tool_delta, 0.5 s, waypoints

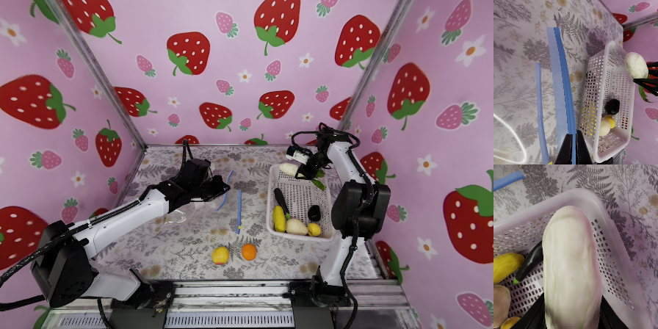R 230 638 476, -35 92 20, 51 1 86, 47. L -79 608 382, 60 65 45, 72 -69 4, 3. Camera 796, 0 77 64, 100 0 0

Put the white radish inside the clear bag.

R500500500499500502489 L530538470484513502497
